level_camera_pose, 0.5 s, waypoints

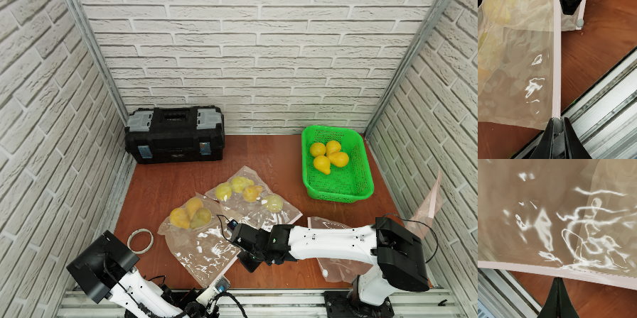R 26 813 261, -31 93 21, 69 6 72, 0. L -91 833 156, 21 72 67, 73 35 -60, 12. Camera 883, 0 78 63, 100 0 0
R507703315469593521569506572000 L477708289521572567573535440012

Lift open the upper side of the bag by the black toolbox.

R507703315468592521570508571000 L476708290518569570570541442000
